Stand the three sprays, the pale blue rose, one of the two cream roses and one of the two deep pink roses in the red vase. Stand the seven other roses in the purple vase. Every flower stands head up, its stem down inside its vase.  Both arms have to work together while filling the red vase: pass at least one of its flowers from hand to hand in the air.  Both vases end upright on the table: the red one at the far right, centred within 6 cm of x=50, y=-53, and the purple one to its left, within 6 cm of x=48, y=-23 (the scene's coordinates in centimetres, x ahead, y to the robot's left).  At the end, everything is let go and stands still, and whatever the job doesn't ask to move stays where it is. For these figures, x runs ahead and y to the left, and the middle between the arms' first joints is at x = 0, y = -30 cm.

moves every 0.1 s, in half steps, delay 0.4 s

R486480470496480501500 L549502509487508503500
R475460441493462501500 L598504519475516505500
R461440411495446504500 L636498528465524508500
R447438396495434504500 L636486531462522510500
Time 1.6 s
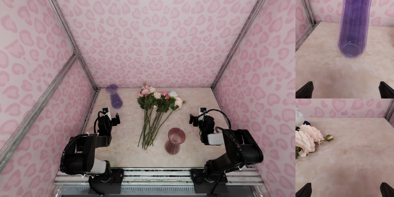C550 R591699378506540592600497495094 L428694376489537592599496513095

R428470380491426505500 L627496523453518512500
R418496368485422504500 L623514511446518516500
R408508361485420507500 L621532500438518519460
R399508360488420510500 L622536491437520521460
R390502362492418512500 L624528484438520519469
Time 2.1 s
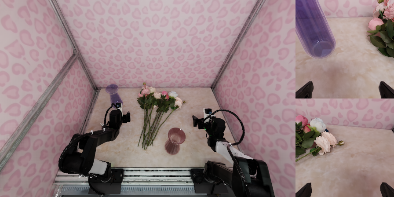C550 R588683365483534593598496520094 L456691382506551586600500494095

R386494363494418515500 L624524479440520518488
R386480363498420517500 L624520469443520515494
R388464362502422519500 L625520460446520516500
R388456356506424521500 L623520449449520516500
R392456351506426523500 L623520441451520516500
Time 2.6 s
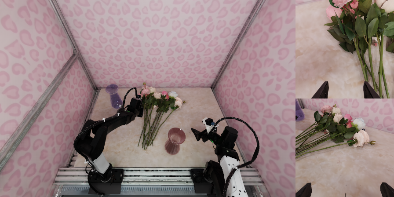C550 R576680344450534579584496555094 L483692386513574566597503477048

R419466385504446520500 L617524425454518517500
R448472424501466517500 L612528416455518518500
R473478457500484513500 L561526429465510518500
R484478474499490511500 L515522449476504515500
R486478480500492510500 L477514465483498514500
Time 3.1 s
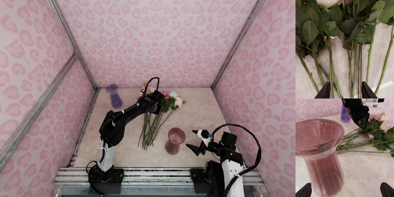C550 R556676320417528548549498587094 L517692383518589541592500460045

R487478484499492511500 L471506487489496509500
R490482488498494510500 L479502494492496506500
R492488491498496507500 L485500494494498505500
R496494495 L491498495
L496498498
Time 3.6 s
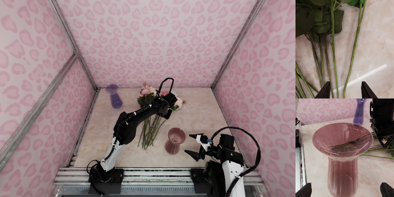C550 R554675316414525543544498590094 L527696374515595528589499454045

hold
hold
hold
L501504502
L501504502
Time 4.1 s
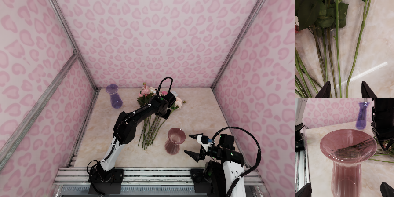C550 R553673315412523542543500590094 L525695373513596526589500455045

L501504502
hold
hold
hold
hold
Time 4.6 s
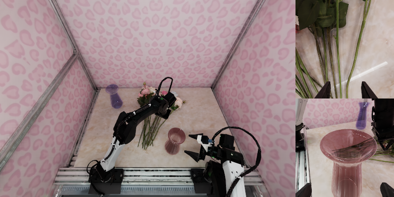C550 R553673315412523542543500590094 L525696373513596525589500455045

R495506504 L524510519507508496489
R491510508 L544520539512516493489
R489518512 L561528553515522490494
R492530522492506499500 L568532558518526490500
R496532529490510498500 L569530560520530489500
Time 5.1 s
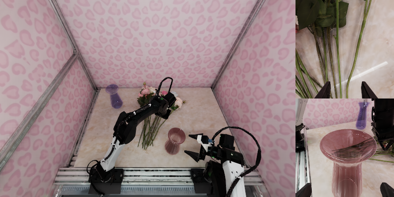C550 R553673315412522541543501590094 L525696373513596525589500455043

R495528532492512496500 L569524560520530489500
R488526539496514495500 L558538549517526489500
R481526544499514496500 L542548536514520491500
R484524544500516497500 L526548520511514494500
R483518552503520497500 L517546512507510496500
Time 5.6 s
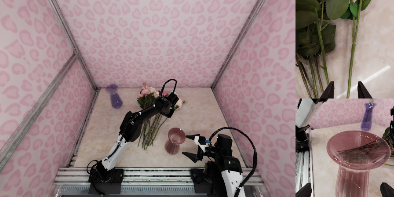C550 R549675314409522536537501593094 L537704383521593531582500443035

R482512554506522498500 L512544508506506498500
R479510550507518499500 L508542506504504499500
R488508551507520499500 L505536503
R492506548507520499500 L504526502
R493504542510518500500 L503518500
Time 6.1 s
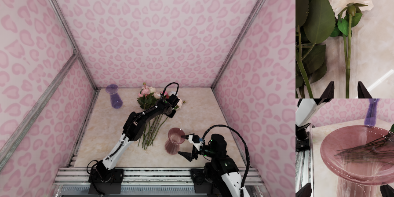C550 R542679315409525533535504594094 L542712387527590533578500438035

R491504536511514501500 L503514500
R492506535510514500500 L502514499
R492504535510514500500 L500514497
R494502531511514501500 L500514497
R497500528511512501500 L500510497
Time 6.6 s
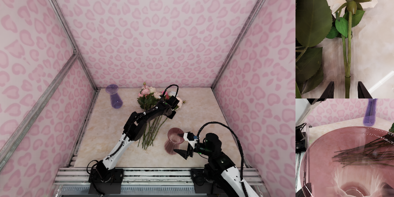C550 R538680319410526535537505593094 L542715388528590534578500438035

R503500526511512501500
R506500523511512501500
R506498521510510502500
R507500518510510502500
R507502518508510501500
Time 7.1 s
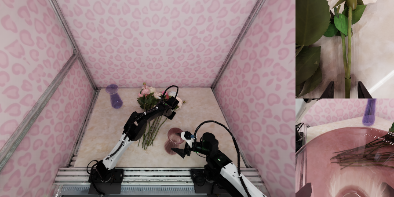C550 R536681321411527536539505592094 L542716388528590534578500437035

R505500516508508501500
R504494512508506501500
R502494509506504501500
hold
hold
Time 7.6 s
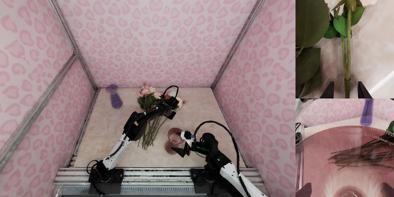C550 R536682322411526538541503591094 L542716388528590534577500437035

hold
R500504497
R500504497
hold
hold
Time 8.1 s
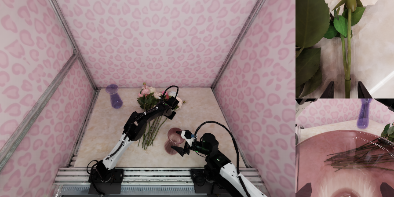C550 R537681324412524541543501590094 L542716388528590534577500437035

hold
R499500498500500500460 L499502498499500498466
R499502498500500500460 L499502498500500500466
R500502500500500500465 L500500500500500500487
R500502500500500500472 L504492502
R500502500499500498472 L503492503
R501502502499500498472 L503492503
L503492503
L503492503
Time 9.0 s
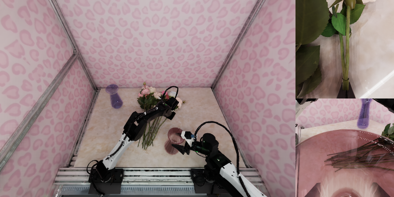C550 R537681323412524541543501590069 L542718387527590534577501437002

L503492503
L503492503
R499478498 L504464505503500495499
R499456498 L505436506506500492499
R499434498 L508408506511502488499
R499414498 L508380506515502483499
R496416501508500506490 L509340508524504475499
R493420501516498510490 L508316506532506469499
R490420503521496514490 L509308508538508464499
R490420503523496515490 L513310513541510462499
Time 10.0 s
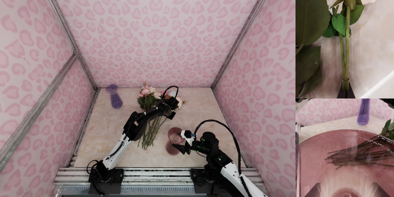C550 R538680323414531541544505590069 L542714388528589535577500437002

R490420503523496515490 L514318514542512460499
R490420503523496515490 L513322513542512460499
R489422506523496515490 L512368511533510471499
R491430508521496514490 L510406510524506478499
R491448505517496512490 L509442505516506485499
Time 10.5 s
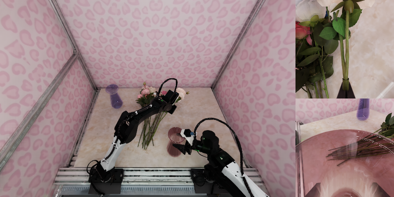C550 R538680323415534540545507589069 L542688388542578547576499434002

R494466502513496510490 L504462502510504490499
R496480501509496505490 L503464500510504490499
R497488500505498503490 L503458500510504490499
R498494501 L501460502508502491499
L501460502508502491499
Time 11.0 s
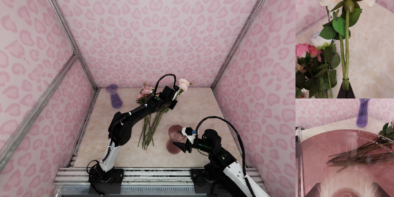C550 R537673323414529541544504590069 L544674390551566555574500432002

L501472502505500493499
L501490502
L502506499
L500514500
L500514500
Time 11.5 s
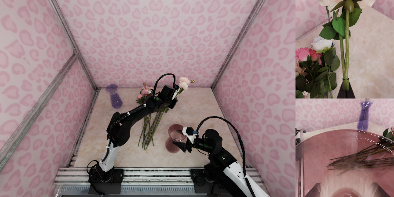C550 R537670323412525541543502590069 L544669390554562557573499431002

L500514500
L500512500
L500512500
L500512500
L500512500
L500512500
L500512500
L500510500
L500510500
